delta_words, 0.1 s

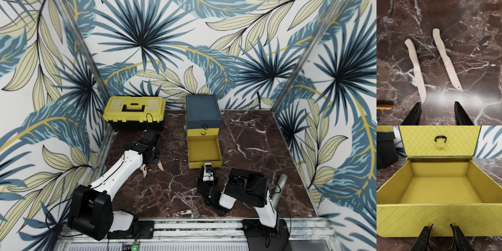R 105 862 386, -5 21 98, 100 -1 5, 31. L -182 782 404, -8 92 38, 100 6 5, 41. Camera 902, 1 78 62, 100 -1 0

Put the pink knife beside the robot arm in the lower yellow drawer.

R right 0 close 7 L left 37 down 16 near 9 tipaway 5 ccw 9 tipright 2 open 1
